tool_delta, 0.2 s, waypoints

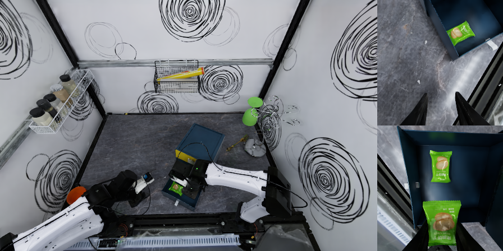R 20 770 283, -9 99 12, 45 -7 89, 38. L -203 796 279, 43 83 35, 62 1 -79, 45. Camera 884, 1 74 67, 100 -1 0

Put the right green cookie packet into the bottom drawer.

R507503501498502500498 L498495508511507483495
